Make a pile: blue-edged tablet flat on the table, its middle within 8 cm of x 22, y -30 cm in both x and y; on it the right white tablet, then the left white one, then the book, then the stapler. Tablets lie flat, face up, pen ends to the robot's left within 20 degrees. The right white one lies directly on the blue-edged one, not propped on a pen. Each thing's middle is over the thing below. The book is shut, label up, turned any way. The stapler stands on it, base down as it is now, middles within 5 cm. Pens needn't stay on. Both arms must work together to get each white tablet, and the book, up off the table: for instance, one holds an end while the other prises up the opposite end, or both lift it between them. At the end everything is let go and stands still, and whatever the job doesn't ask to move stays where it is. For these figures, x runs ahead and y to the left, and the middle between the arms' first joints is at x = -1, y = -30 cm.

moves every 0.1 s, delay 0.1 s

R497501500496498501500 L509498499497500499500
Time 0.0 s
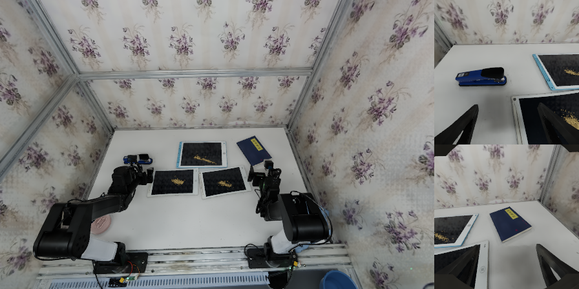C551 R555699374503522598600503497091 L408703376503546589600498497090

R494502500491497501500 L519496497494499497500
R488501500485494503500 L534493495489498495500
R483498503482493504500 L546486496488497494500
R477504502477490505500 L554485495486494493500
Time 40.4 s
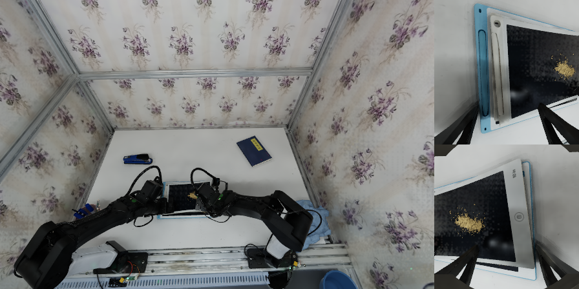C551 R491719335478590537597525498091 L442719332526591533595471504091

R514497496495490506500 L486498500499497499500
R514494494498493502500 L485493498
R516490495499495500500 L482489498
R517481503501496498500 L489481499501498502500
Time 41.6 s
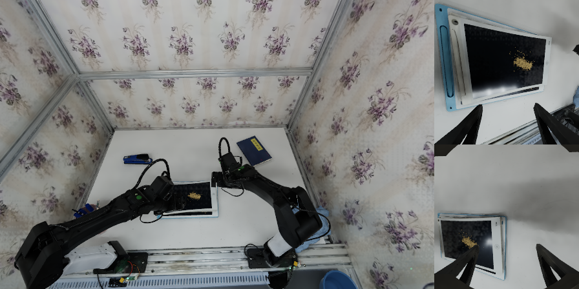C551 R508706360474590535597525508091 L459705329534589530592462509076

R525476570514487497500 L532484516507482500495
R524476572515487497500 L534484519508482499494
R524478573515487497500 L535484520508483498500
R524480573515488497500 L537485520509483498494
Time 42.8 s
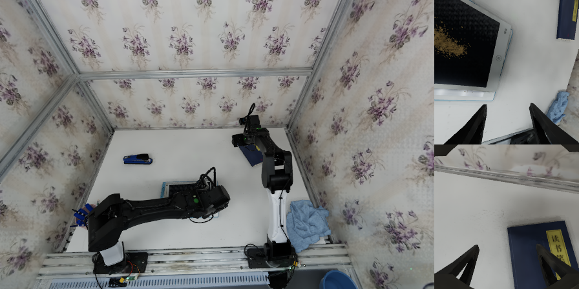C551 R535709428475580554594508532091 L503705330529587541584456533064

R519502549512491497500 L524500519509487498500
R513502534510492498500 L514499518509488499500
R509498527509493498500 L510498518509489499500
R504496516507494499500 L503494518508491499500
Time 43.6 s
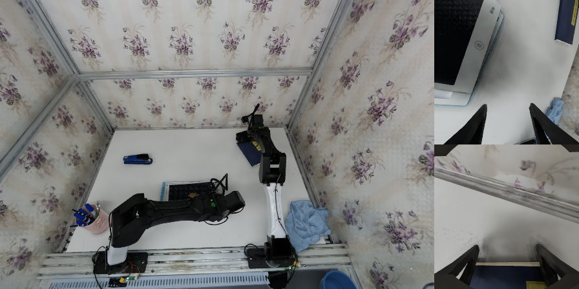C551 R542721444474577558592502540091 L514710331528585545578453541064

R502494507506498501500 L495489517508496501500
R502493505504499501500 L495491515507496501500
R502494503503499501500 L496493510505497501500
R502494503503499501500 L498494507504498501500
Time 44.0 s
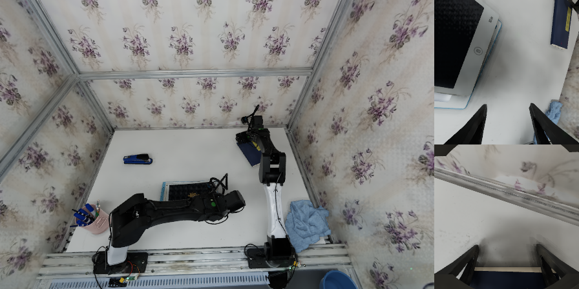C551 R541722445473575560591500541091 L514708333526583549578451540064

R502493503503499501500 L498497505
R502493502503499501500 L498499502
R502493502503499501500 L498502500
R502493502 L498502500
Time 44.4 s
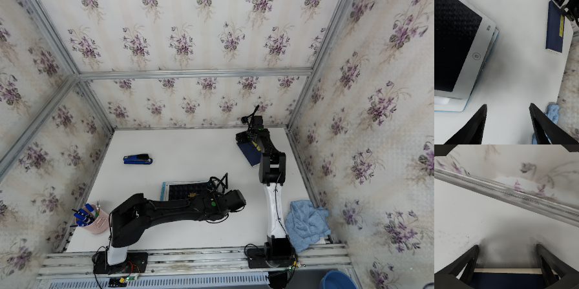C551 R541722446473575561591500541091 L514707335526581552577450540064

R502494500 L498502499
R502494499 L499502499
R502494499 L499502499
R502494499 L499502499
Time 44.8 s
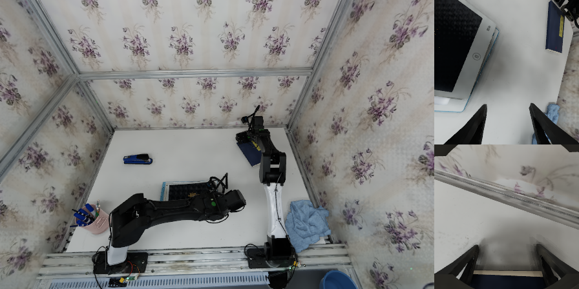C551 R541722446472573562591500541091 L514707335526581552577450540064

R501495499 L499502499
R501495499
R501495499
R501495500
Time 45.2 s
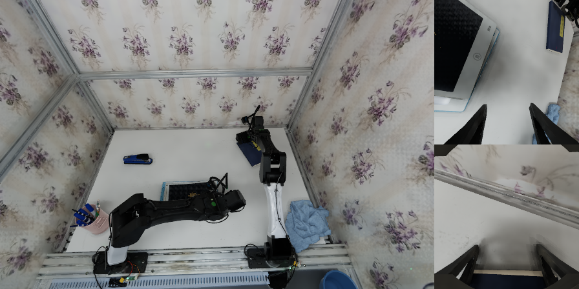C551 R542722446471573562591500542091 L513707335525581552577450540064

R501495500
R501495501
R501495501
R501495502
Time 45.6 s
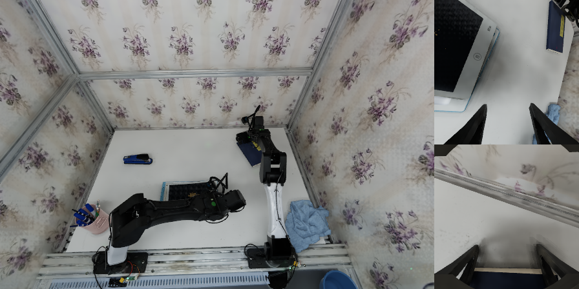C551 R542722446471574561591501542091 L513707335525581552577451540064

R501495502
R501495502
R500495502
R501495502
R501496503
R500496503
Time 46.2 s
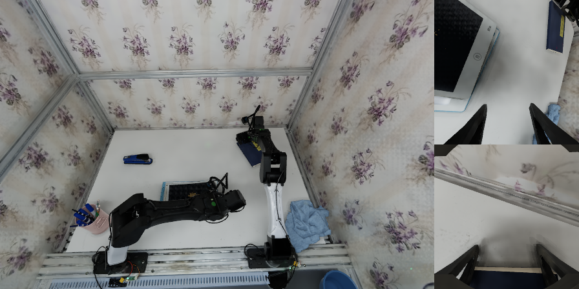C551 R542722445471574561591501542091 L513707335525582552577451540064

R500496503
R500496503
R501503500500500499500
R502511497498500498500
R504513493496500497500
R505515489494500497500
R507512483492499496500
R508509478489499496500
R511506472486499495500
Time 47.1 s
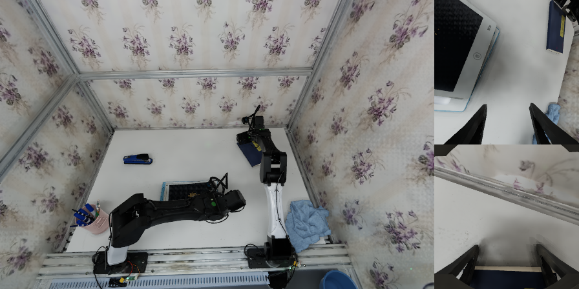C551 R543722445473575560591500541091 L513707335525582552577451540064

R512504468485499494500
R514503467484500494500
R515502467484502494500
R518505468484506494500
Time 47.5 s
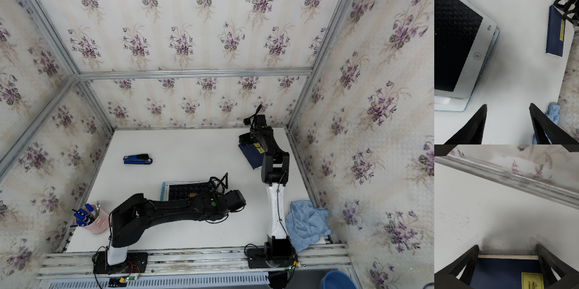C551 R547720437478583551592500540091 L513707335525582552577451540064

R520507469485510494500
R522508470485513495500
R522510469485515496500
R522512468485517497500
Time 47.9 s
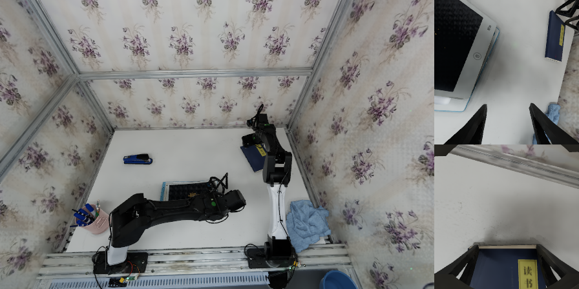C551 R552719430487590543595499532091 L513707335525582552577451540064

R520512467486517498500
R518512466486517499500
R517512466486517499500
R516512467487517500500
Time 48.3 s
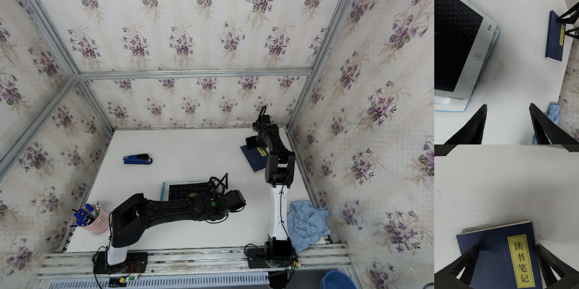C551 R558719423495594534599499516091 L513707335525582552577451540064

R515512466488517500500
R514512464489517500500
R513512464490517500500
R511512465491517500500
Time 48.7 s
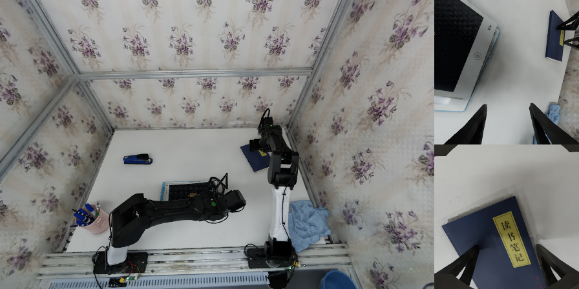C551 R563719415500596527600501499091 L513707335525582552577451540064

R510512467492517500500
R509512467493517500500
R508512466494517500500
R506512465494517500500
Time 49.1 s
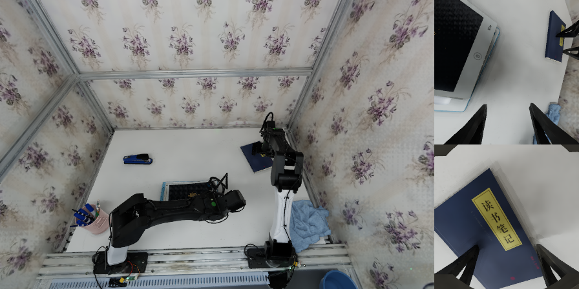C551 R566719406504597522598500482091 L513707335525582552577451540064

R505512465494517500500
R503512466495517500500
R502512466496517501500
R501512465496518501500
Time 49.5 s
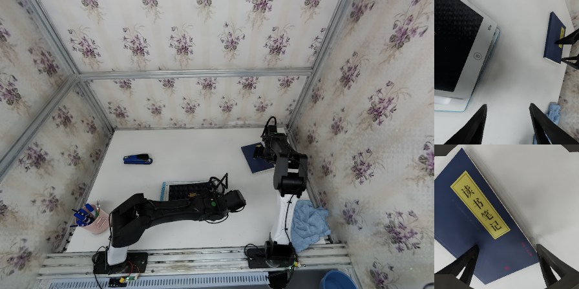C551 R568719398507598520595500468091 L513707335525582552577451540064

R500512465496518501500
R498512466496518501500
R497512466496517500500
R495511466496517500500
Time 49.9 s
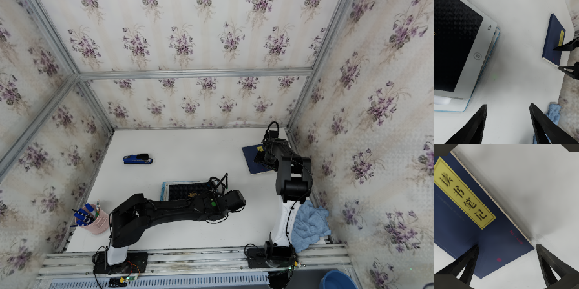C551 R568719388509598518587501451091 L513707335525582552577451540064

R495510466496517499500
R494510466496517499500
R491510467496516499500
R489510468496516499500
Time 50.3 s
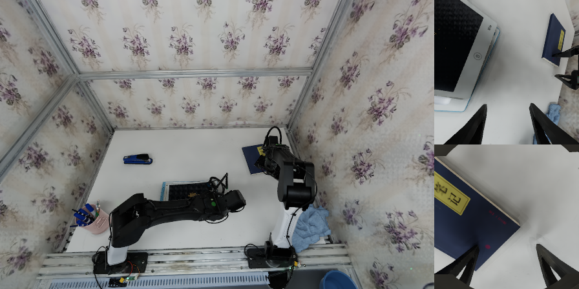C551 R568719378512598516577501436091 L513707335525582552577451540064

R488509468496516499500
R487509468496516499500
R487509467496517499500
R486509468496517499500
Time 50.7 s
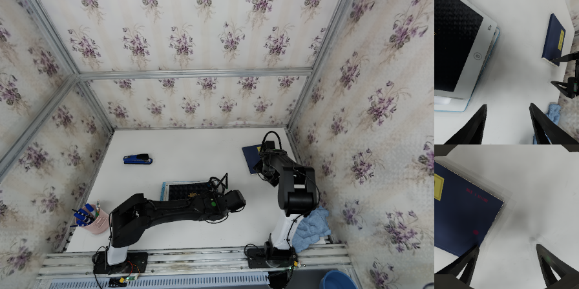C551 R564720370514598513566501425091 L513707335525582552577451540064

R486508469497517499500
R486507471497517498500
R487506472497516498500
R492506480497512498500
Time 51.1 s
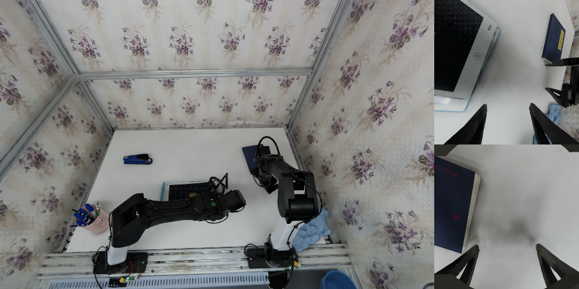C551 R560720362515598511553501415091 L513707335525582552577451540064

R497506486496507498500
R500507490496504498500
R501507491496501498500
R501507491496500497500
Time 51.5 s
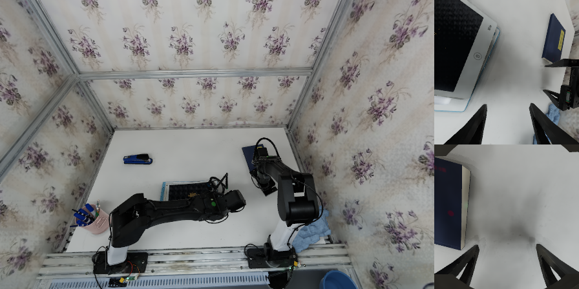C551 R558720361515598511545503411091 L513707335525582552577451540064

R501507491496499497500
R500507492496499498500
R500506494496499499500
R500504496
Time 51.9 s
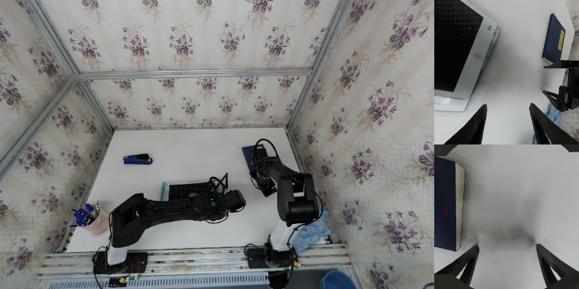C551 R558720359517598509545501411091 L513707335525582552577451540064

R500504497
R500504498
R500504499
R500503500
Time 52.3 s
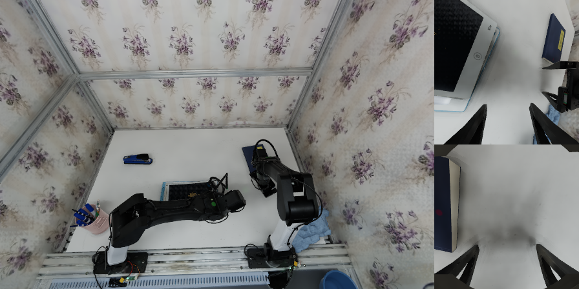C551 R558721358517598507545499411091 L513707335525582552577451540064

hold
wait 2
R504494503
R509489506
R512477508
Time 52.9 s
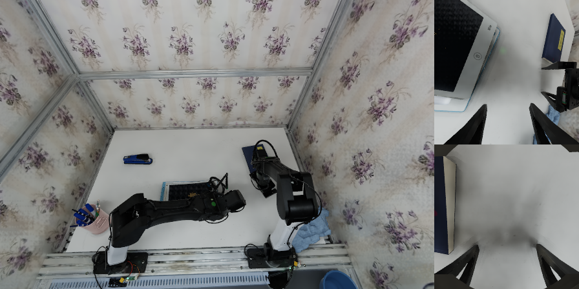C551 R558722358517598506546497411091 L513707335525582552577451540064

R513467510
R509461506503497499500
R503458499503493499500
R498451491505487497500
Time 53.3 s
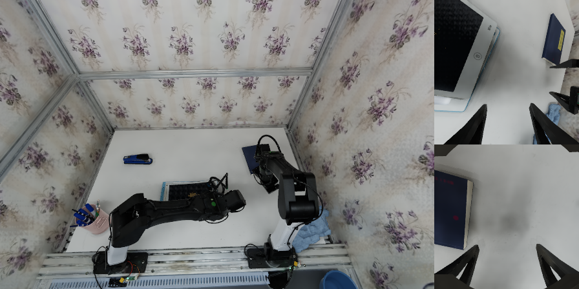C551 R561715360518598506547497412091 L513707335525582552577451540064

R496444489508481496500
R493446486511475495500
R490452483512471494500
R489465479511469493500
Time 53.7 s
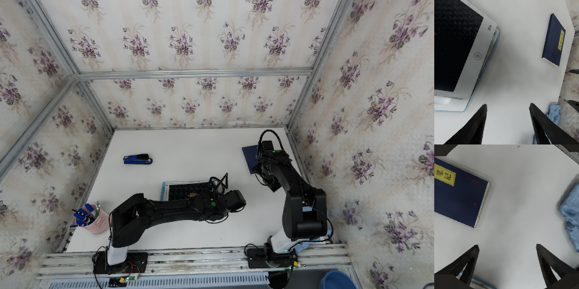C551 R559700357518597518561503421091 L513707335525582552577451540064

R488476476509468492500
R488483478510467492500
R487485481511467492500
R487488484513466493500
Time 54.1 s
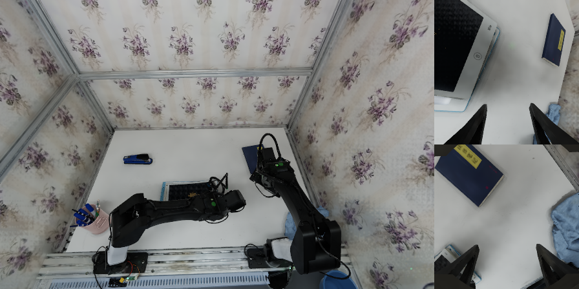C551 R556694347517594531583503445091 L513707335525582552577451540064

R485489487514466493500
R485493489514467494500
R484494491514468495500
R485496495513472497500
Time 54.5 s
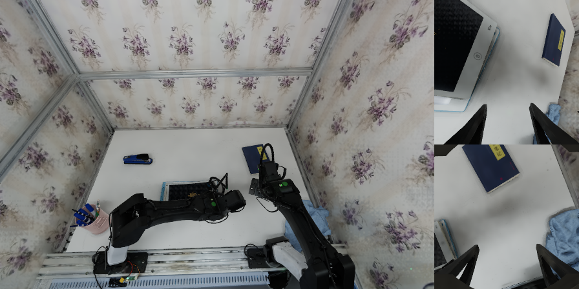C551 R553693340513590542595501470091 L513707335525582552577451540064

R485497498512475498500
R486497502510480500500
R487496504509484501500
R489494507507489502500
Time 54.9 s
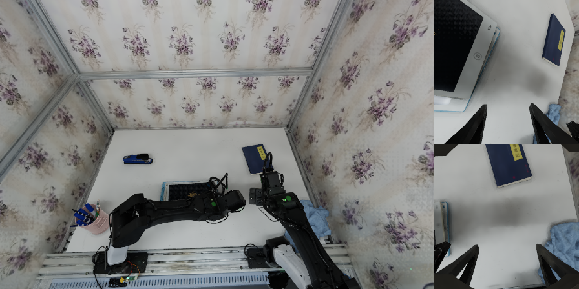C551 R551694335506586551600497495091 L513707335525582552577451540064

R490493508507493503500
R492492508506495503500
R492493508506497504500
R492493507506497504500
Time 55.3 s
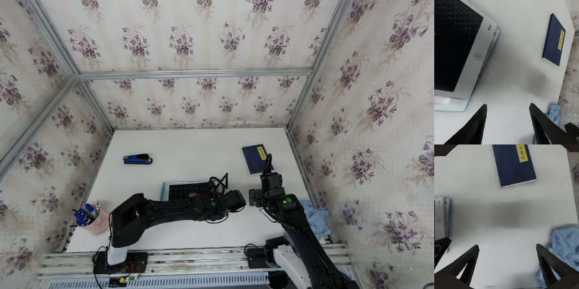C551 R550695335504585552600496500091 L513707335525582552577451540064

R492493507506497504500
R494494506505498503500
R496495504503498502500
R498498502
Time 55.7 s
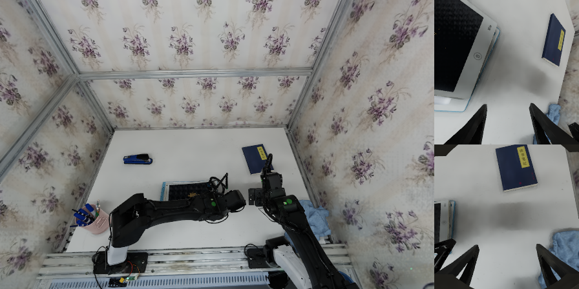C551 R549693337501583555600497501091 L513707335525582552577451540064

hold
hold
hold
hold
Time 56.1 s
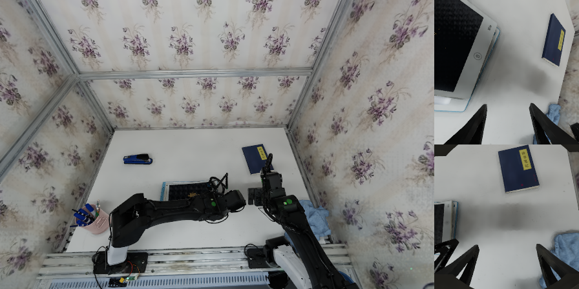C551 R549693337500583556600499503091 L513707335525582552577451540064

R501501512 L500499501
R502502523499499500500
R502503542
R502500556500497500500
R500494571503496501500
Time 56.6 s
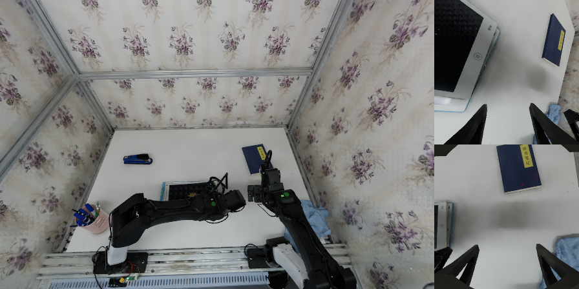C551 R549697343500586552600498503091 L513707335525582552577451540064

R500491580505495501500
R501490585506495501500 L501499501
R501493585505495501500 L501499501500499499500
R502496583504495501500
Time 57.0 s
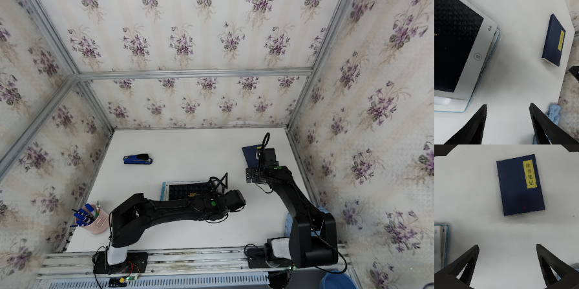C551 R549698366498587550600498506091 L513707335525582552577451540064

R502499581502495501500 L501499501
R503502579501495501500 L501499501
R503506577500495500500 L501499501
R503511573499495500500 L502499501
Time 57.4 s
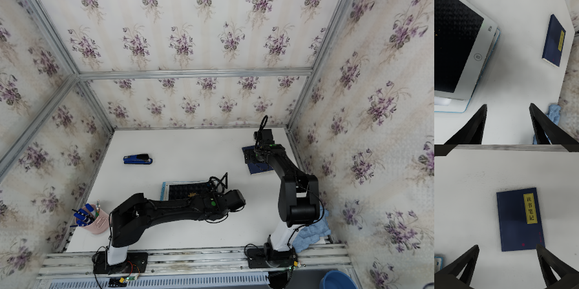C551 R550698393496585552599499511091 L513707335525582552577451540064

R503515570497495500500 L502499501
R504521565495496500500 L502499502
R504526562494496501500 L502498502500499499500
R504531550493496501500 L502497502
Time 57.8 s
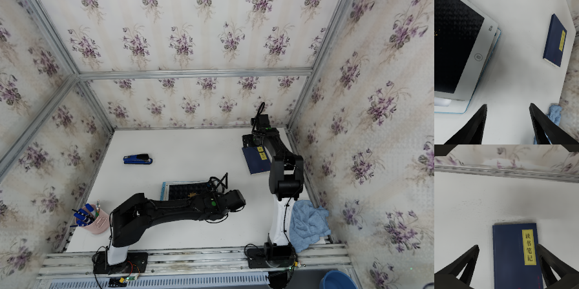C551 R550701419494584554599498515091 L513708335524582552577451540064

R504535539493497501500 L503497501
R503536521492497501500 L502497501
R502534512492498500500 L502497501
R502531502493498501500
